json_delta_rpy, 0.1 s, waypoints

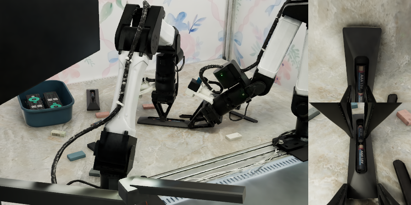R 228 -63 17, 50 61 -62, 77 -64 -1, 43. L 285 11 34, 1 1 -100, 78 -63 0, 15. Camera -829 658 639, 80 -44 -40, -48 -88 1

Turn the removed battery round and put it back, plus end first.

{"right": {"position": {"x": 0.4, "y": -0.5, "z": -0.3}, "rotation": {"roll": -0.3, "pitch": -0.5, "yaw": -0.5}, "grip": 0.36}, "left": {"position": {"x": 1.1, "y": -5.9, "z": 12.1}, "rotation": {"roll": -2.5, "pitch": -1.1, "yaw": -0.4}, "grip": 0.16}}
